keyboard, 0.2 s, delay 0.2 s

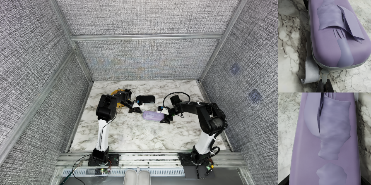R 160 858 446, -67 74 2, 8 4 100, 82. L -9 861 498, 76 60 -25, -27 -6 -96, 4. Camera 885, -2 77 64, 100 2 0

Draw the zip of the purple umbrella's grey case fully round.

R> x11 L> s1 x4
